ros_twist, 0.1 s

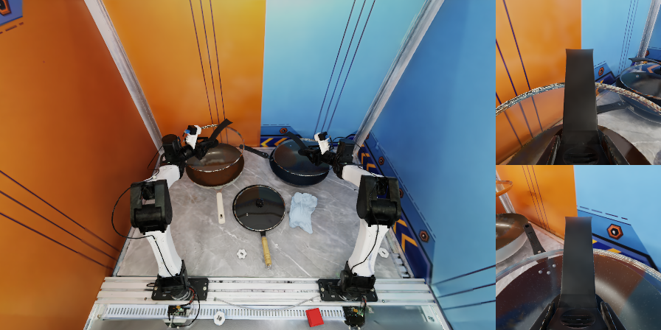R 559 -232 184, 71 66 -26, 67 -74 -5, 37. L 546 240 256, 72 -69 -10, -69 -72 -3, 36. Camera -145 43 885, 66 2 -75, 1 -100 -1

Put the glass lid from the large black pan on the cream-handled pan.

right_twist: {linear: {x: -0.001, y: -0.002, z: 0.014}, angular: {x: 0.05, y: -0.04, z: -0.02}}
right_gripper: {position: 0.000}
left_twist: {linear: {x: 0.000, y: 0.000, z: 0.000}, angular: {x: 0.00, y: 0.00, z: 0.00}}
left_gripper: {position: 0.000}
